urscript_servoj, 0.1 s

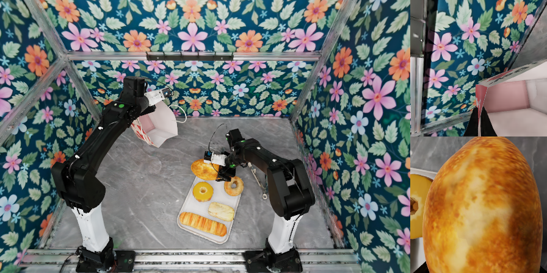R joints 17 106 73 -42 -24 -58, 343 -120 72, 7 45 -89, 98 -17 -1, 80. L joints -16 111 114 -33 -13 62, 553 183 324, 87 -1 -49, -47 -32 -82, 3. Camera -117 -53 890, 63 0 -78, 0 -100 0
servoj([0.2960, 1.8519, 1.2714, -0.7410, -0.4151, -1.0095]) # right
rq_move(35) # right
servoj([-0.2831, 1.9362, 1.9961, -0.5739, -0.2330, 1.0842]) # left
rq_move(246) # left

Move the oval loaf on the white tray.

servoj([0.2976, 1.8159, 1.2605, -0.6956, -0.3914, -1.0031]) # right
rq_move(49) # right
rq_move(255) # left
